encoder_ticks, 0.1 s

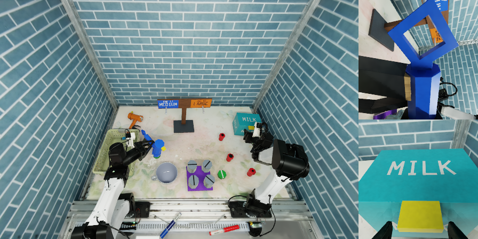R joints -20 105 33 54 -14 -3, 437 -415 93, 95 -7 -30, -8 -100 -3, 61. L joints 5 47 19 13 49 -67, 273 201 209, 70 -70 -17, -2 -26 97, 23. Camera -128 61 883, 64 -1 -77, 0 -100 1
1824,3246,2429,2664,1884,2012,61,2106,2583,2267,2192,2607,1287,23

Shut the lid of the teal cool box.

1824,3241,2435,2695,1895,2013,62,2106,2583,2267,2192,2607,1287,0
